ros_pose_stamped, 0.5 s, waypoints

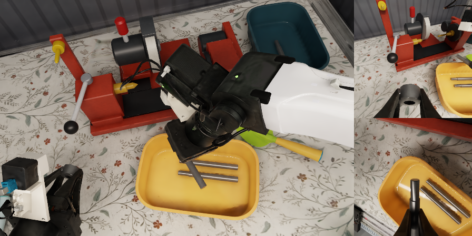R 265 -29 128, 14 37 -92, 27 -91 -33, 12. L 240 168 184, 86 -34 -38, -37 -93 0, 28. Camera 61 -12 625, 48 -4 -88, -22 -97 -8
right_pose: {position: {x: 0.2650, y: -0.0292, z: 0.1280}, orientation: {x: -0.972, y: -0.121, z: -0.092, w: 0.181}}
right_gripper: {position: 0.0122}
left_pose: {position: {x: 0.2404, y: 0.1683, z: 0.1836}, orientation: {x: 0.815, y: -0.159, z: 0.548, w: 0.104}}
left_gripper: {position: 0.0284}

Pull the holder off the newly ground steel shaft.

right_pose: {position: {x: 0.2385, y: -0.0357, z: 0.1043}, orientation: {x: -0.924, y: -0.357, z: -0.061, w: 0.124}}
right_gripper: {position: 0.0000}
left_pose: {position: {x: 0.2405, y: 0.1682, z: 0.1841}, orientation: {x: 0.814, y: -0.158, z: 0.548, w: 0.105}}
left_gripper: {position: 0.0150}
